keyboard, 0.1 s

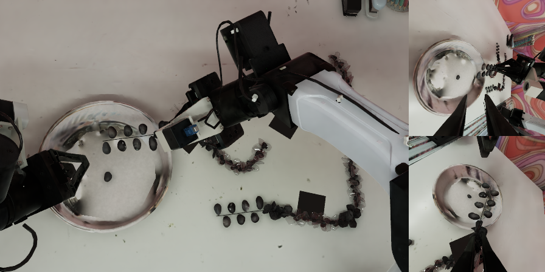R 9 754 293, -73 68 -9, -46 -38 80, 10. L -128 711 216, 51 66 56, 73 -68 13, 27. Camera 853, 7 94 35, 100 -7 0

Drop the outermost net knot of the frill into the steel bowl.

R> x10 L> d5 f4 w6
